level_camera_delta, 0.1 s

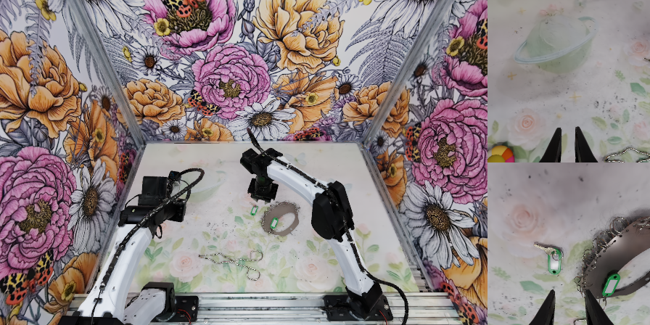R 69 805 490, -1 100 1, 95 1 -30, 29. L -221 711 413, 12 80 59, 98 0 -19, 14. Camera 886, 0 76 65, 100 0 0

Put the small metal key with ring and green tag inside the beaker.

R486517499497507498501 L500500500500500500501
